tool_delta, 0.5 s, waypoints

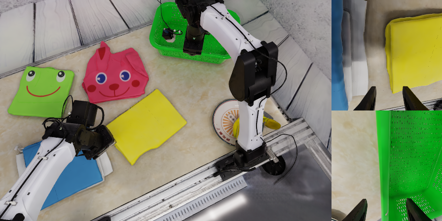R 104 672 543, 6 97 25, 18 -25 95, 55. L -204 736 170, 21 97 12, 78 -24 58, 38. Camera 809, 0 93 38, 100 0 0

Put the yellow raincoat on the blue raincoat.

R500500500500500500501 L507512516498504493504
